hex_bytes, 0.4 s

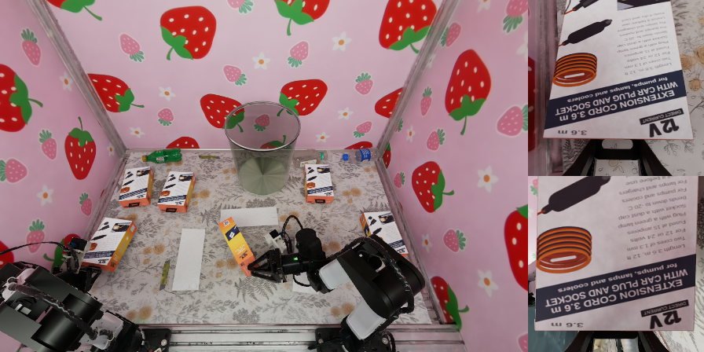R -28 788 288, -97 21 -8, 21 98 -5, 38. L -530 823 296, 9 81 59, 99 0 -15, 38. Camera 885, 0 77 63, 100 0 0

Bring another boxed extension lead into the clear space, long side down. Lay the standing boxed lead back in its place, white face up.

8047FC7FC8167F47F6BAF8098038057FA8107FDBB8
